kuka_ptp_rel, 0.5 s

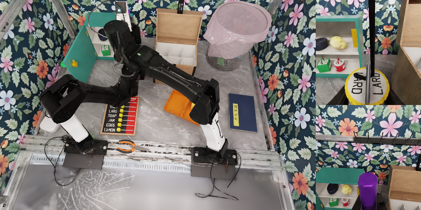R joints 61 117 123 -15 58 6, 387 103 410, 99 6 -9, 6 -100 3, 18. L joints -44 94 39 46 -47 -6, 387 104 186, 99 6 -11, 6 -100 -3, 46. Camera -197 -49 878, 46 3 -89, 7 -100 0

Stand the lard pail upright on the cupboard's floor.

R: PTP_REL {A1 0.02, A2 0.29, A3 0.56, A4 -0.04, A5 0.39, A6 -4.16}
R: GRIP(0.4)
L: PTP_REL {A1 0.00, A2 0.09, A3 -0.14, A4 0.25, A5 0.00, A6 0.01}
L: GRIP(40.7)
